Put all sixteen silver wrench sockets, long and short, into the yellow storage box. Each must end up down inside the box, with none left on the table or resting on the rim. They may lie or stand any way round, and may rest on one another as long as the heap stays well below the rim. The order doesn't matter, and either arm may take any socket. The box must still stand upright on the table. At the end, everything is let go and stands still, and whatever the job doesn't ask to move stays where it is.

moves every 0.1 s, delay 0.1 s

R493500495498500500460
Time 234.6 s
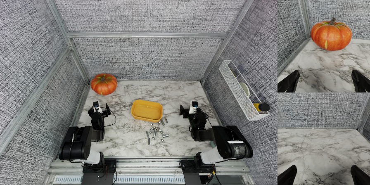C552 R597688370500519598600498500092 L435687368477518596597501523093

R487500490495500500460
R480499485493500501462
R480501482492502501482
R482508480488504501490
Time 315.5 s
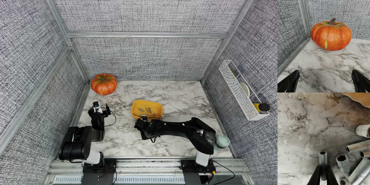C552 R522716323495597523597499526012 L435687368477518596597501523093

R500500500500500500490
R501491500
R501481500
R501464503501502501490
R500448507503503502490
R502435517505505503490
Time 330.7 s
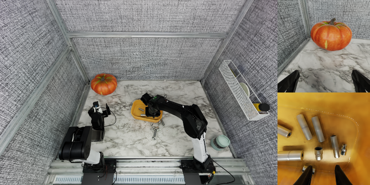C552 R532705358503598521600497497039 L435687368477518596597501523093

R510452456502508502500
R512474464500507500500
R513491466499507499500
R511499468501507499500
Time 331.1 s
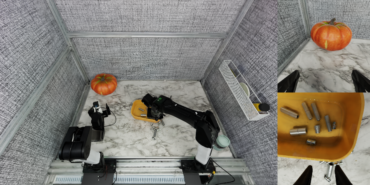C552 R534693346503597522600499490039 L435687368477518596597501523093

R508505468502507500500
R503506472504506503500
R499512479505507504500
R497517482505507505500
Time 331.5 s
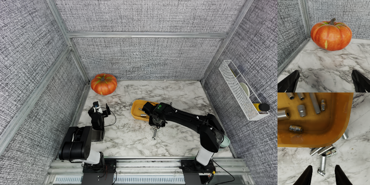C552 R538699335508598519599494485039 L435687368477518596597501523093

R494520487505507505500
R492518491506506506500
R490513496506505506500
R490509498506504506500
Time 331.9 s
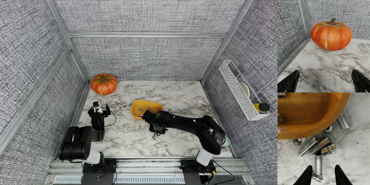C552 R539709328510598518598494479039 L435687368477518596597501523093

R490506500505503505500
R492506500504502504500
R493506500503501503500
R494507499503500502500
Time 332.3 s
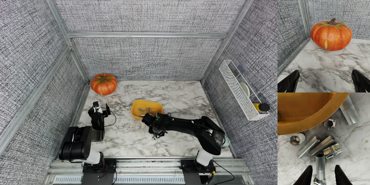C552 R538712327507598520597498475039 L435687368477518596597501523093

R495507498
R495507498
R495506498
R496505499
